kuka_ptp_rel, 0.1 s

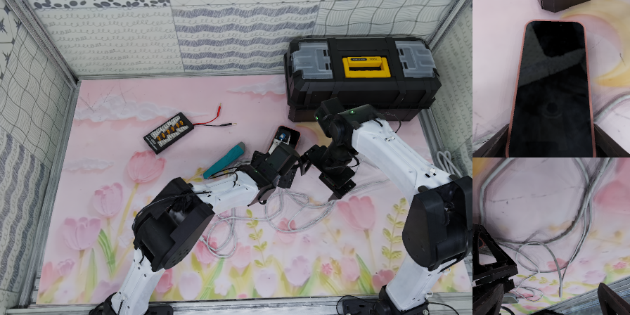R joints 17 107 85 -73 -13 67, 302 -166 106, -15 19 -97, -78 -63 0, 87. L joints -49 127 84 -7 -19 -18, 401 -74 25, 61 -25 -75, -40 -92 -1, 74. Camera -18 42 921, 44 0 -90, -3 -100 -1

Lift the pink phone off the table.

R: GRIP(87.8)
L: GRIP(34.1)
